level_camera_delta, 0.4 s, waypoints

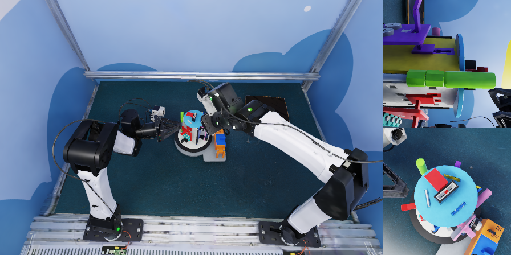R 53 617 455, -36 77 53, 83 0 56, 30. L -56 699 488, 98 4 20, 3 -100 5, 13. Camera 847, 0 82 57, 100 0 0

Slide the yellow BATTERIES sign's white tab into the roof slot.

R500500500500500500501 L493490495504502500499
